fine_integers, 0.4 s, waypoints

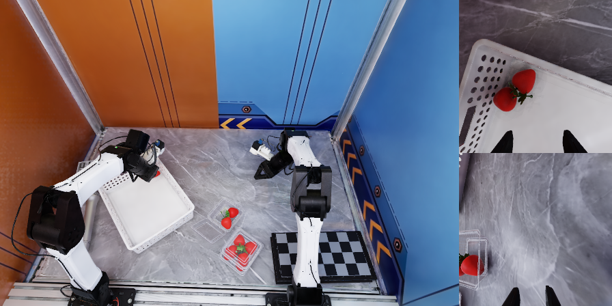R 438 -196 80, -6 63 -77, 72 -51 -47, 23. L 420 227 118, 42 -1 -91, -47 -86 -21, 44. Camera -141 -108 920, 64 3 -77, 3 -100 -1
43848,-19635,8023,-22701,-9876,-2809,2324,42046,22702,11819,-28594,7889,-6349,4390

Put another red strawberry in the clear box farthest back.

43845,-19634,8026,-22699,-9873,-2808,2202,44978,24110,7503,-28197,7693,-7096,4290
